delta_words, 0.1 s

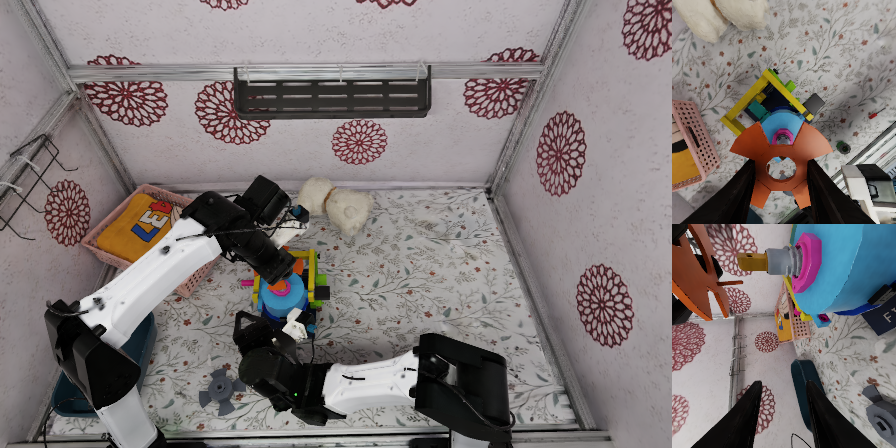R -184 719 344, -54 26 80, 14 97 -21, 44. L -122 661 448, 22 94 27, 71 4 -70, 49. Camera 900, 0 76 65, 100 0 0

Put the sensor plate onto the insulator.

R right 8 down 9 away 6 cw 2 tipright 1 open 1 L left 1 down 15 near 4 tipnear 2 tipleft 1 close 11
